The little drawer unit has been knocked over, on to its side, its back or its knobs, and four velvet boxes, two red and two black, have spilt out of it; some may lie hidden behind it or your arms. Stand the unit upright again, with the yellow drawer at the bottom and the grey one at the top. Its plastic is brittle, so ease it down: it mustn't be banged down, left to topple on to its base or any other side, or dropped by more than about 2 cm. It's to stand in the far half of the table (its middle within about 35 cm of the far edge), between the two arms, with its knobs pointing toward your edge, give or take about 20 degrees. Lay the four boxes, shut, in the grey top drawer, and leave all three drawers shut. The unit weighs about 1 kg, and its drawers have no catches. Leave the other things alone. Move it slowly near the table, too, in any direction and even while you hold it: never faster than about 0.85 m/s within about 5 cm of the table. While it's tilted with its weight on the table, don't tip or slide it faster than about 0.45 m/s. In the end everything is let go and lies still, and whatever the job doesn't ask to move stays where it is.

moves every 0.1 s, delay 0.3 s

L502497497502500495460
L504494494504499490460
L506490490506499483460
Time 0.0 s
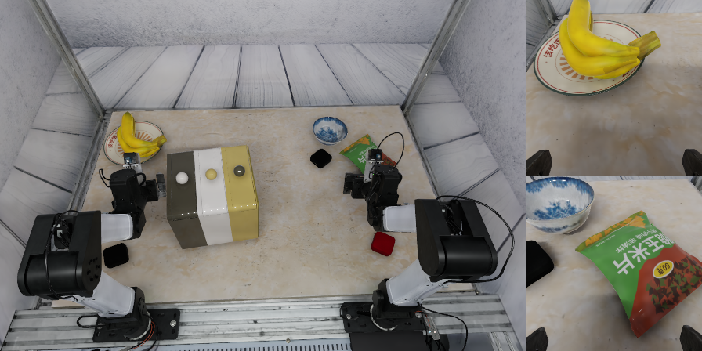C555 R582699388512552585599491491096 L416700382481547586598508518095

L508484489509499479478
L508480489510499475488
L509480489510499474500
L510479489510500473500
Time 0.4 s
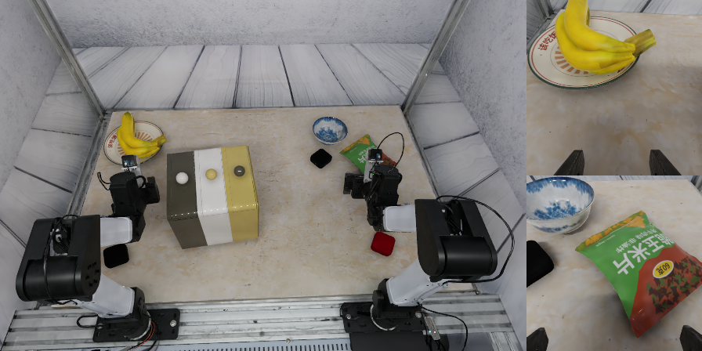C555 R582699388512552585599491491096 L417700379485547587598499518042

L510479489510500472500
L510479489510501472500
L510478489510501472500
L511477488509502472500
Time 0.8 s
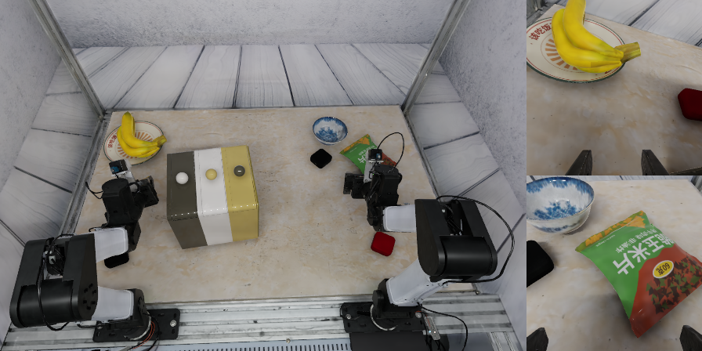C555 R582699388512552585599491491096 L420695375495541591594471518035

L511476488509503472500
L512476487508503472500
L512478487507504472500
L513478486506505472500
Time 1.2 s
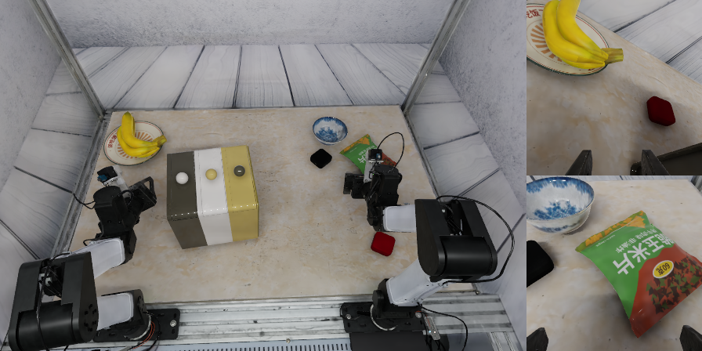C555 R582699388512552585599491491096 L423690371505534594583446515035

L512478486505505472500
L513478485505506472500
L513479484504506472500
L513480483502507472500
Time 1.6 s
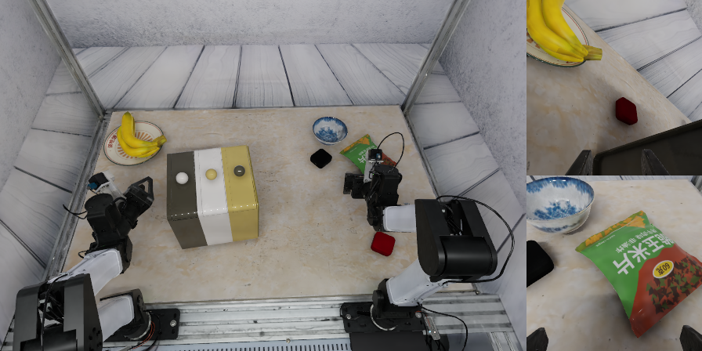C555 R582699388512552585599491491096 L426684366515526595566425510035

L514479483502508472500
L514479482500509472500
L514483481498510472500
L514483481497511472500
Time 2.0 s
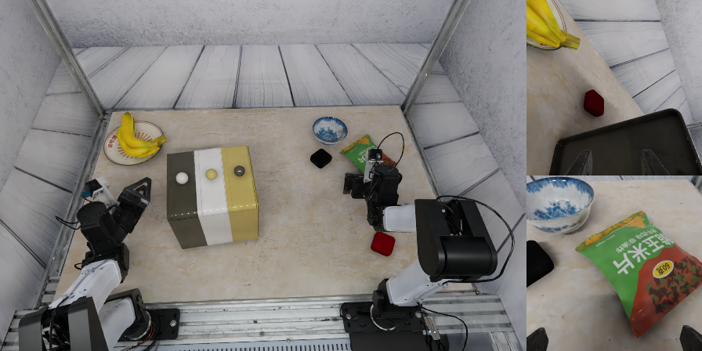C555 R582699388512552585599491491096 L429678362524517596547412504035

L515485480495511473500
L515488481494511475500
L514489483494511478500
L509496489494508484500
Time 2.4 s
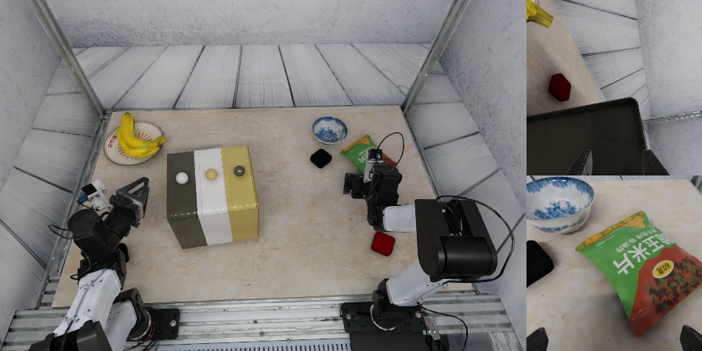C555 R582699388512552585599491491096 L432671357536507593520402500035

L506501493495505490500
L503502496497503494500
L502501497499502497500
L501501498
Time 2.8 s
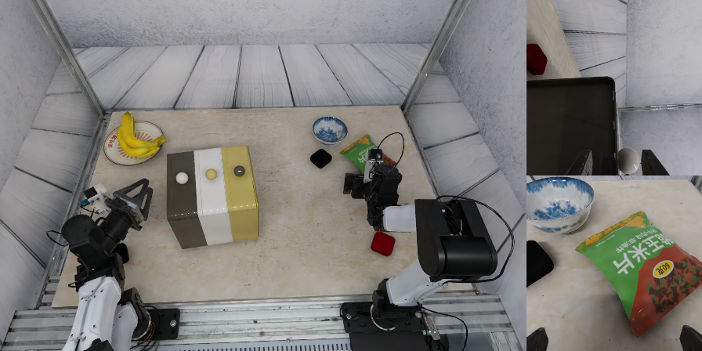C555 R582699388512552585599491491096 L435667353544503590504400501035

hold
hold
hold
hold
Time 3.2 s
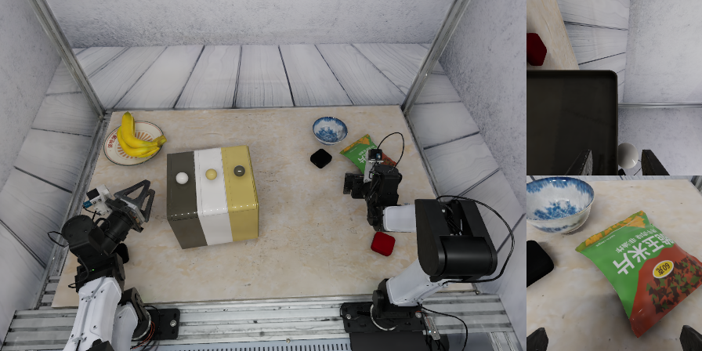C555 R582699388512552585599491491096 L436667352545503589501400503035

hold
hold
hold
hold
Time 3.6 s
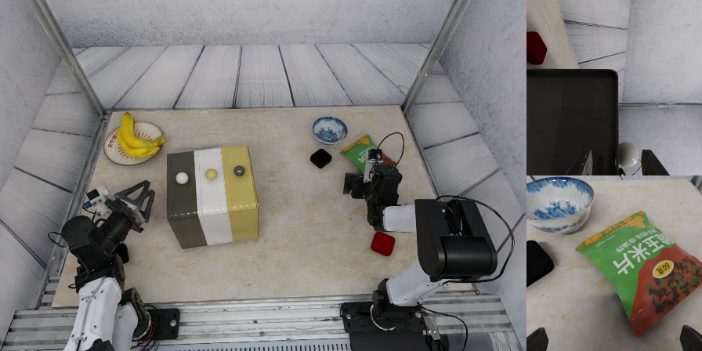C555 R582699388512552585599491491096 L436667352546502589501400502035

hold
L509501504500499501500
L517501507
L518500508501498501500
L514501508501496501500
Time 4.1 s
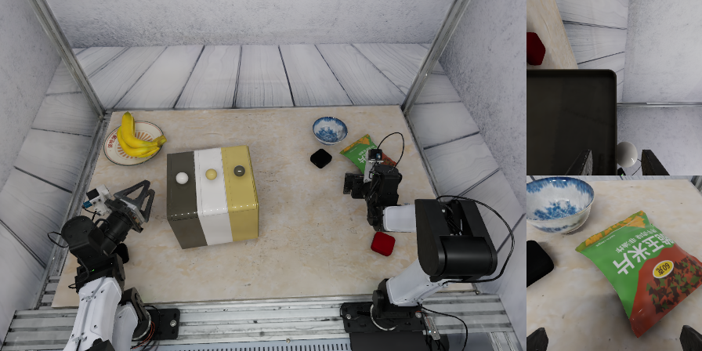C555 R582699388512552585599491491096 L436667352545502589501400502035

L508500508501494501500
L506499508501494501500
L506498507501495501500
L504498506501495501500
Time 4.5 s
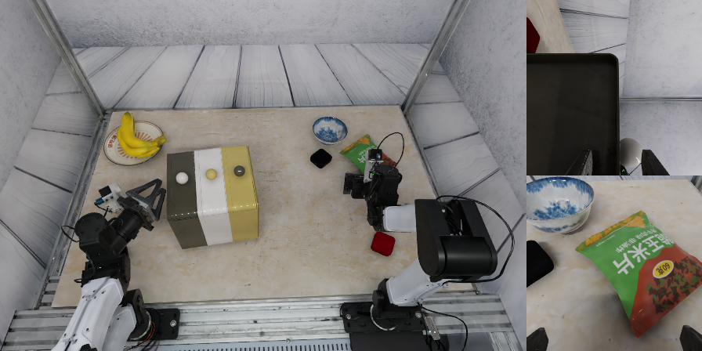C555 R582699388512552585599491491096 L444668354547503588501400502035

L504497505502496501500
L505496504502497501500
L506496504502497501500
L505496503
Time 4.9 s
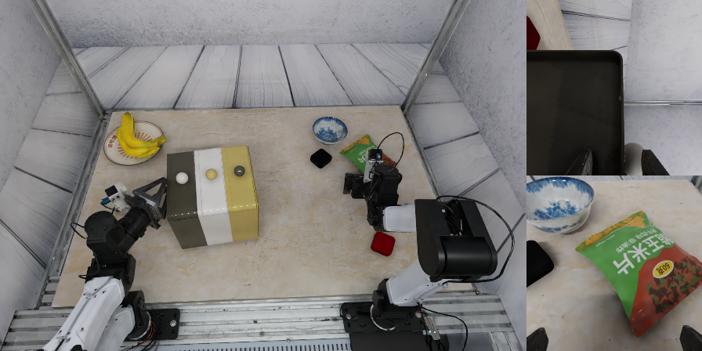C555 R582699388512552585599491491096 L446668355546503589501400503035

L505496501
L504496500
L504496500502501501465
L504496500502502501465
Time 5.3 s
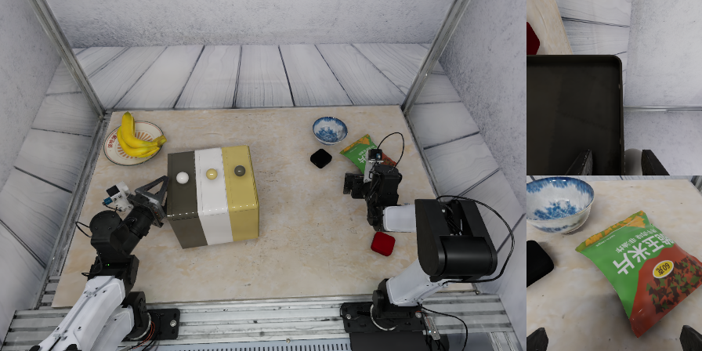C555 R582699388512552585599491491096 L446668357542503591501400503035

L504497500502502501487
L504500499
L504500499
L504500499
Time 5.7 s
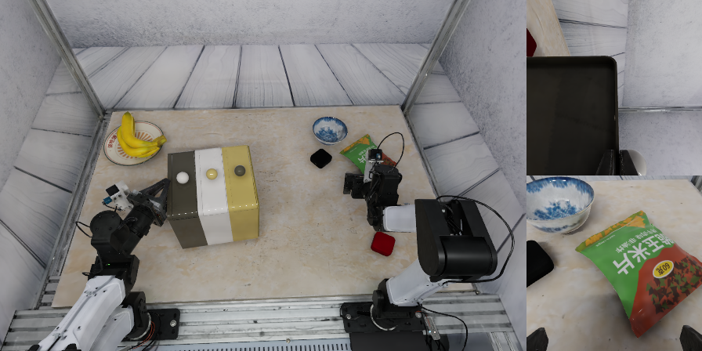C555 R582699388512552585599491491096 L446667357542502591501400501003

L503500499
L503500499
L503500499
L502500499
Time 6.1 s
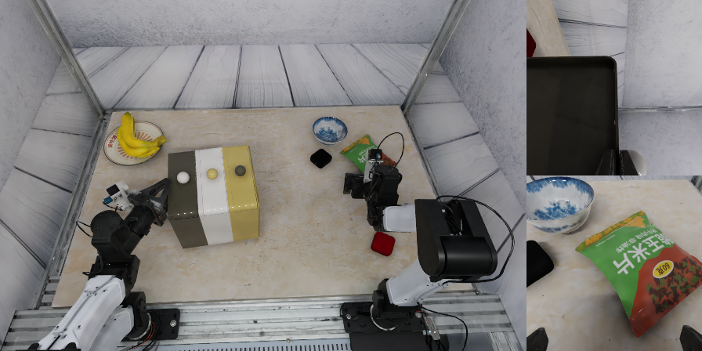C555 R582699388512552585599491491096 L447667357542501591502400501003

L502500499
L502500499
L502500499
L502500499
L502500499
L502500499
L502500499
L502500499
L502500499
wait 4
L506495500499501503498
L511489501499500506498
L514478503502499507498
L511466505506497508498
L505458508510494507498
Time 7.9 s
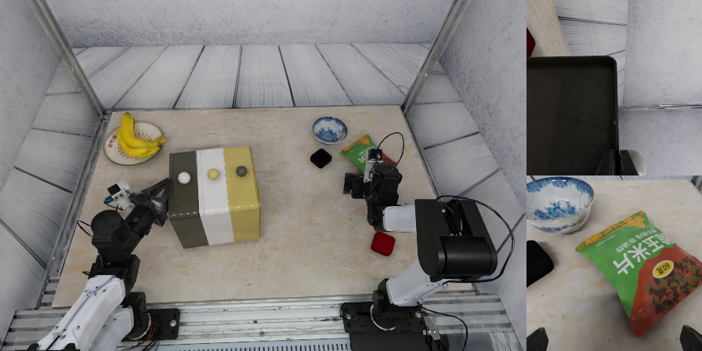C555 R582699388512552585599491491096 L449667356545503589504400502003

L504450511511491508498
L507443512512489509498
L508438512513489509498
L510436513512488510498
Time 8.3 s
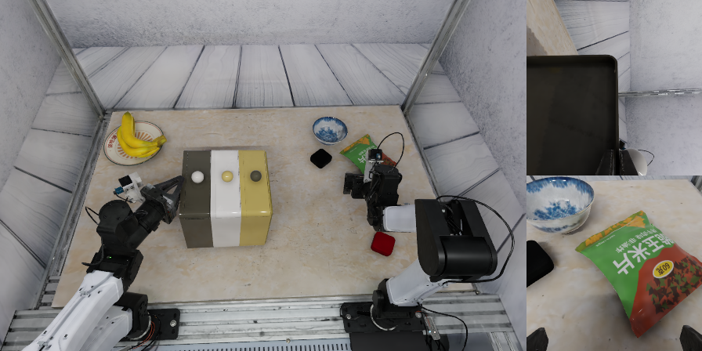C555 R582699388512552585599491491096 L458663356550509586513401503003

L510435515512486511498
L511434517511485512498
L508432518512484509498
L505429519514483506498
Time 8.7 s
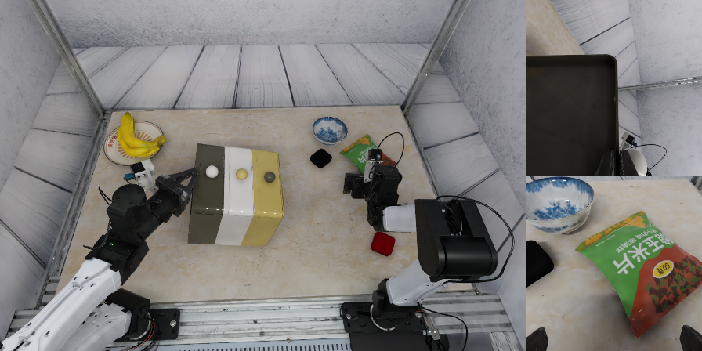C555 R582699388512552585599491491096 L468655357551518584529404503003

L502426520515482503498
L505425522515483502498
L494430521515483497498
L495427523516483496498
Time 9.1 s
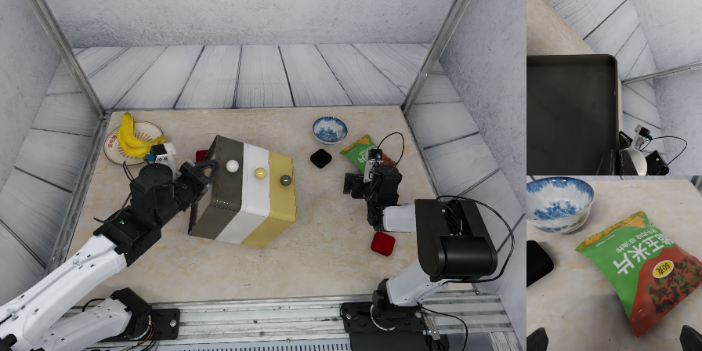C555 R582699388512552585599491491096 L481649358550529582548412502003

L487431521516483491498
L483432521516482488498
L488429521517483488498
L487429520516483487498
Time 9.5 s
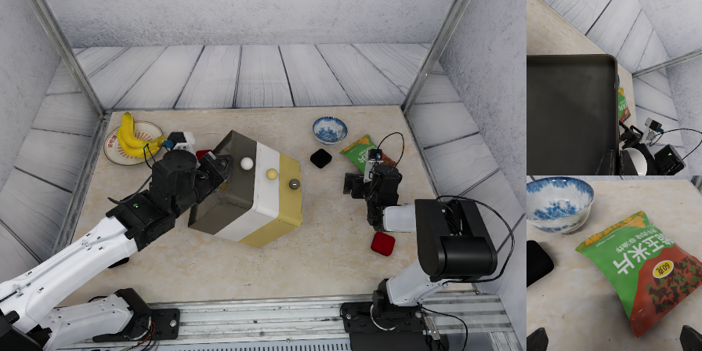C555 R582699388512552585599491491096 L488646359548536580560420500003

L484430521516482485498
L479431520517482483498
L478432519517482482498
L478432519517482481498
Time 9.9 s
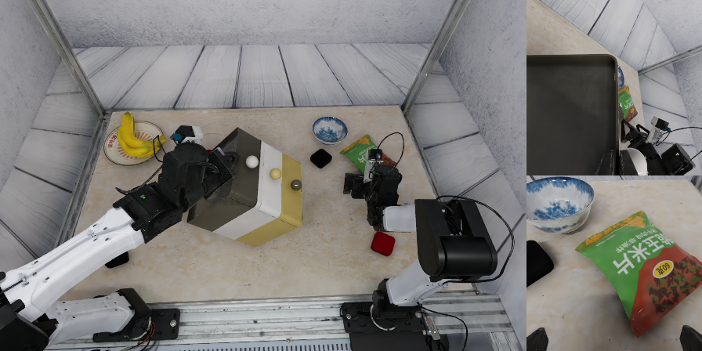C555 R582699388512552585599491491096 L491646360547539579565424499003

L478432519517482481498
L480433518517483482498
L495430521518492487498
L511427524520501492498
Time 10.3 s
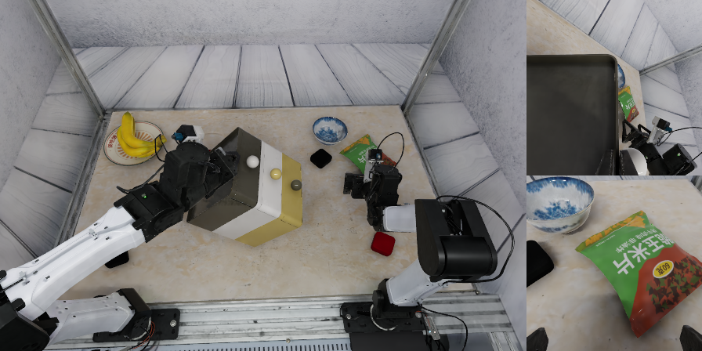C555 R582699388512552585599491491096 L490645360545540580565424501003

L518432526521510495498
L520443525521518497498
L517457523520523499498
L517463523520525500498
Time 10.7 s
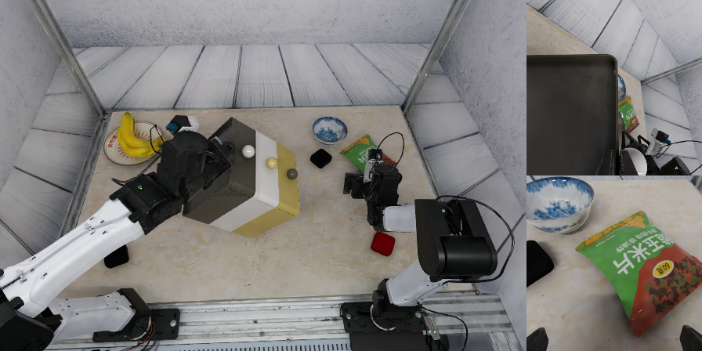C555 R582699388512552585599491491096 L489639364542538582566425500003

L519464522521528501498
L520462520521530501498
L522461517521532500498
L522463514521533500498
